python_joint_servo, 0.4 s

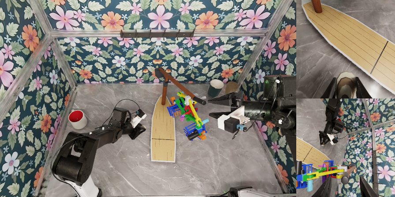R joints 7 70 104 -75 -50 -100, 225 -148 435, 39 81 -44, 53 19 83, 46. L joints -16 97 47 4 33 21, 357 99 71, 38 -68 -62, -82 -56 12, 32. Camera -107 72 900, 63 -1 -78, -1 -100 0
right.servo_j([0.128, 1.219, 1.819, -1.302, -0.864, -1.751])
right.gripper.move(0.046)
left.servo_j([-0.288, 1.698, 0.815, 0.072, 0.576, 0.362])
left.gripper.move(0.032)

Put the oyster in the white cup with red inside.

right.gripper.move(0.047)
left.servo_j([-0.154, 1.663, 0.977, -0.279, 0.418, 0.218])
left.gripper.move(0.012)
